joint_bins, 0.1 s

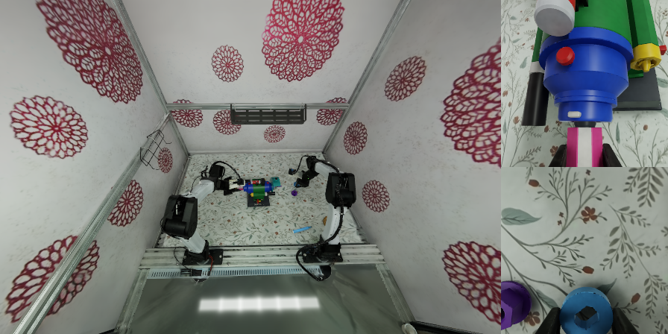R joints -4 122 90 -53 -20 -69, 426 -274 28, 13 31 -94, 92 -39 0, 39. L joints -11 95 59 -25 39 72, 346 130 111, 25 -69 -68, -95 -5 -31, 26. Camera -137 65 878, 65 -1 -76, -2 -100 0

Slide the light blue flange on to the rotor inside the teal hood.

128 128 128 128 128 128 0 128 128 128 128 128 128 0
